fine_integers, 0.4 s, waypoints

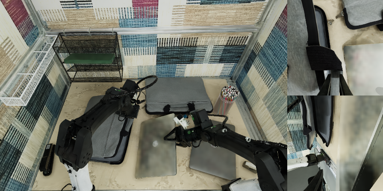R 236 -63 114, 5 85 -52, 0 -52 -85, 42. L 370 114 130, 26 -13 -96, -28 -96 6, 15. Camera -124 40 876, 64 1 -77, -1 -100 -3
23571,-6284,11419,-21177,308,-457,4181,37049,11421,13011,29846,-4195,4224,1484

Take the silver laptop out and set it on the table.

23205,-7136,6659,-24089,830,-222,7240,37450,11737,6670,31663,-2573,3665,0
